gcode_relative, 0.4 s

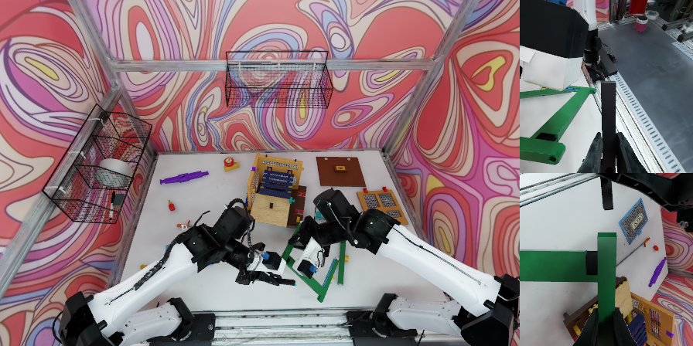R 177 -36 223, 12 65 -75, 39 66 64, 14. L 75 23 232, -33 -79 -51, -92 39 -1, 12. Camera -119 63 905, 63 -1 -77, -2 -100 -1

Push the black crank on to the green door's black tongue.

T1 G91 G1 X-0.2 Y0.4 Z0.6 A-0.1 B0.0 C0.2 S0.0
T2 G91 G1 X-1.0 Y-11.8 Z-0.4 A-0.8 B0.4 C-2.4 S0.0
